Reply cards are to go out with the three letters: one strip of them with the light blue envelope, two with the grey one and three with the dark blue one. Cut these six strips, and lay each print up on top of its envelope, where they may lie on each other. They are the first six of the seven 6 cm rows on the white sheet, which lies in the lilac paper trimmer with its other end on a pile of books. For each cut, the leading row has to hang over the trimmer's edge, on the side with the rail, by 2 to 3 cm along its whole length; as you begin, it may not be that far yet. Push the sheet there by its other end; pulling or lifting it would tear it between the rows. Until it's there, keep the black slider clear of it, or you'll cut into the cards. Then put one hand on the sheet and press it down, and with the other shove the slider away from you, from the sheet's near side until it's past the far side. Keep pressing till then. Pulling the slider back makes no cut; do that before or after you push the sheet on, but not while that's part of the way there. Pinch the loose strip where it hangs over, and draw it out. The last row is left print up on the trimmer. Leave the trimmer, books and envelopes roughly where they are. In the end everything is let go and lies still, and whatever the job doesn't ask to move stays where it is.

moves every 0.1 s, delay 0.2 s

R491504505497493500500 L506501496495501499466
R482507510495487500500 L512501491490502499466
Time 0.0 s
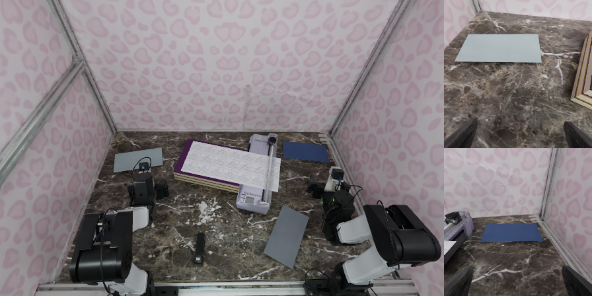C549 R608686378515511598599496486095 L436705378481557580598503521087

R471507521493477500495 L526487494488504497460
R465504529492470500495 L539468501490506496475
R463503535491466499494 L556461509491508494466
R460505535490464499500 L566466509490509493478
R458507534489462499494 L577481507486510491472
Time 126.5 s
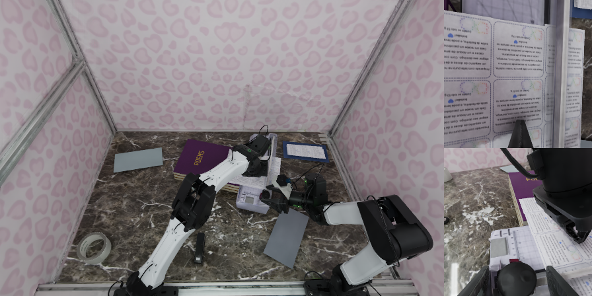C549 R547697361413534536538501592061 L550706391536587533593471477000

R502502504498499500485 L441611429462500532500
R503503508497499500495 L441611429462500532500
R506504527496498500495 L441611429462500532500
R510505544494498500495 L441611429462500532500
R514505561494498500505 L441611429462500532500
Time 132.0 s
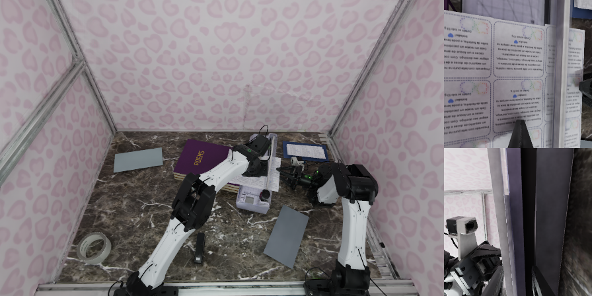C549 R567706396408500539499600497031 L550706391536587533593471477000

L441611429462500532500
L441611429462500532500
L441611429462500532500
L441611429462500532500
R499501499500500500470 L441611429462501532500
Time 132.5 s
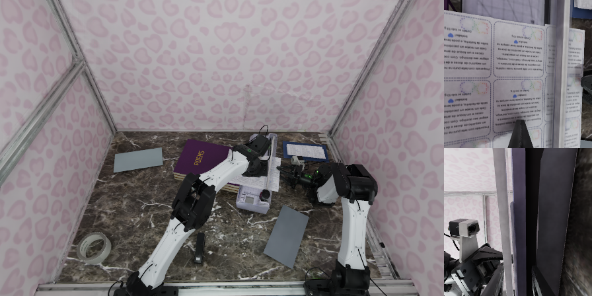C549 R567706397409500540499600499031 L550706391536587533593471477000

R500501499500500500470 L441611429462501532500
R502501499499500500488 L441611429462500532500
R504504498 L441611429462500532500
R514504496 L441611429462500532500
R524504495 L441611429462500532500
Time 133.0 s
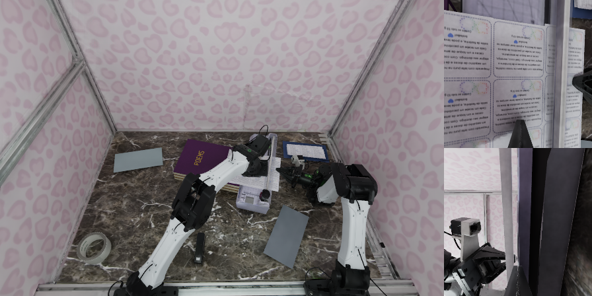C549 R567705397408499540499600501001 L550706391536587533593471477000

R538501492497501499500 L456588447471500525500
R549499490496503499500 L471565465480500517500
R544489481495507496500 L480548476485500512500
R536479472494509494500 L487533485490500508500
R516464457496509490500 L491516490494500505500
R504457450498510486500 L496500495498500502500
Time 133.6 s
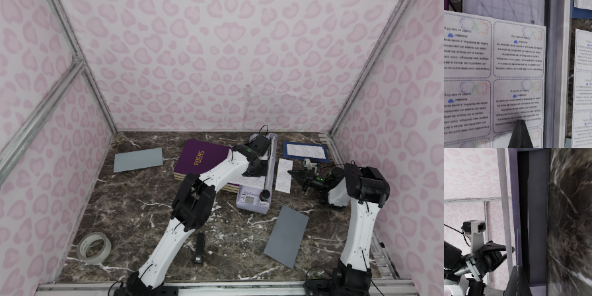C549 R583705392412504548500600492001 L550706391536587533593471477000

R494470440495510482500 L497480496501500499500
R492487436492510480500 L498460498504500496500
R490504433488507476500 L489460504506500499537
R488516430485505474500 L481464510507501502537
R487524424482501470500 L457480521508501511524
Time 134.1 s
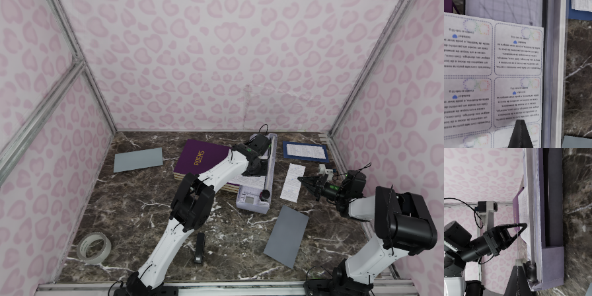C549 R581688371422521558520598491001 L550701391537586535592469476013

R487530418480499467500 L437494530508501519500
R491539422479497469500 L422499533508501524500
R494548428479497471500 L418497531507502527500
R501556451484499479500 L435505519503501522500
R505555472490500485500 L454514508498501516500
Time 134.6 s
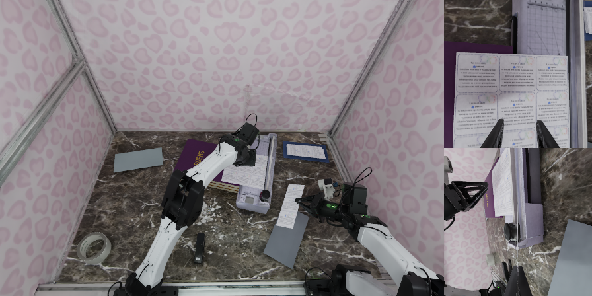C549 R573693344435557550556581480001 L526698404520587545597491476036

R507544486495501491500 L475523500495501511500
R505529494499501495500 L487533494492502509500
R502513498502500498500 L492539489490502508500
R501506499 L491544485488502508500
R500502499 L491543483487502508500
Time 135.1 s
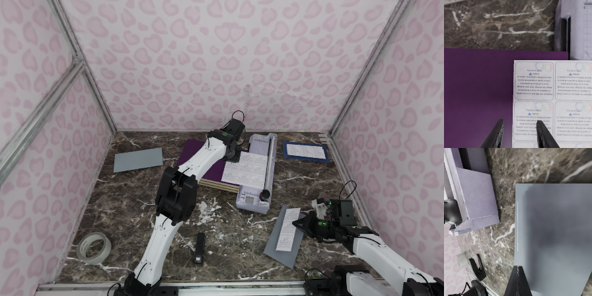C549 R574709337442569544563572470001 L517700406512589544597499476036

L491539482488502507500
L491537482488502507500
L491538481487502507500
R500501498 L489543476484502508500
R500500498 L486552469481502510500
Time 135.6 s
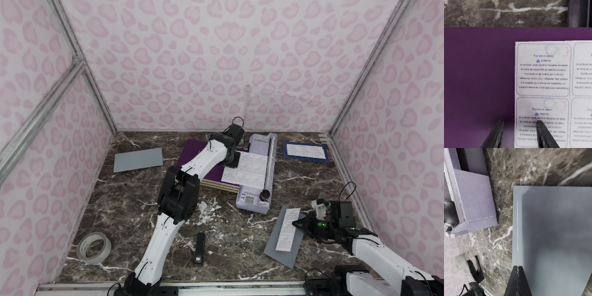C549 R574709338442568545563572471001 L516707404508592538597501476037

L486551470481502509500
R500498500 L486551471482502509500
L486551471482502509500
L487551470482502509500
L487550471482502509500
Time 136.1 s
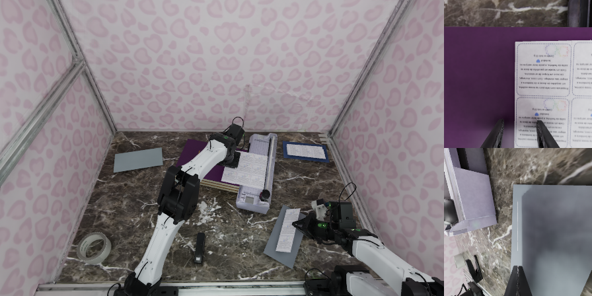C549 R574710337442568545563572473001 L516707404508592538597501476037

L487551471482502509500
L487551471482502509500
L487550471482502509500
L487551471482502509500
L487551471482502509500
R500501501 L492550469481503505500
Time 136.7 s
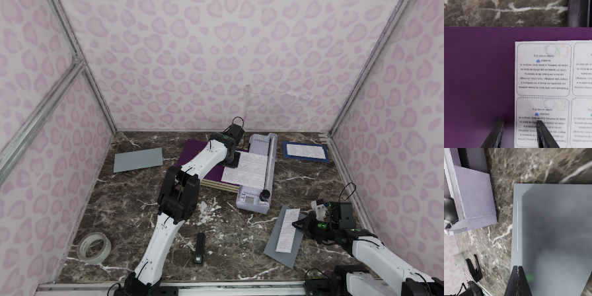C549 R574709337441568545563573473001 L516707404508592538597501476037

R500501502 L497549468480503502500
R500503501 L501549467480503501492
R500506500499500500500 L505549466480504500492
R501507494496499501520 L505549466481504502490
R502506488493499501520 L505549466482503503495
R509496481492499503518 L505549466482503504500
